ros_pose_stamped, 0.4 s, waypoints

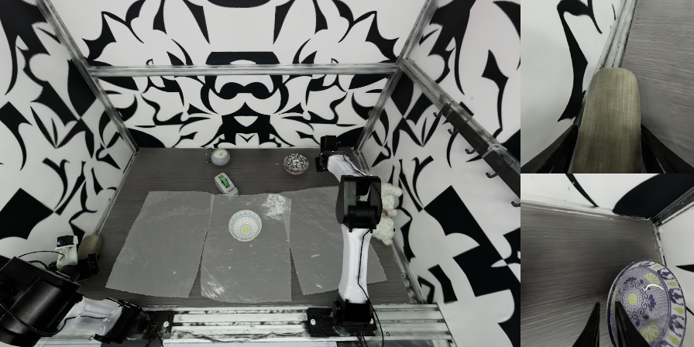R 595 -384 46, 54 -33 -77, -12 -94 32, 15. L 194 551 20, 69 25 -68, 25 -96 -10, 70. Camera -55 -56 800, 62 -1 -78, -1 -100 0
right_pose: {position: {x: 0.5950, y: -0.3842, z: 0.0460}, orientation: {x: 0.941, y: -0.009, z: 0.290, w: 0.174}}
right_gripper: {position: 0.0154}
left_pose: {position: {x: 0.1939, y: 0.5508, z: 0.0202}, orientation: {x: -0.911, y: -0.098, z: -0.389, w: 0.098}}
left_gripper: {position: 0.0698}

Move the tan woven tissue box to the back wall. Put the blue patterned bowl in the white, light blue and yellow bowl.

right_pose: {position: {x: 0.5949, y: -0.3840, z: 0.0461}, orientation: {x: 0.941, y: -0.007, z: 0.290, w: 0.172}}
right_gripper: {position: 0.0000}
left_pose: {position: {x: 0.1945, y: 0.5507, z: 0.0199}, orientation: {x: -0.910, y: -0.098, z: -0.390, w: 0.097}}
left_gripper: {position: 0.0261}
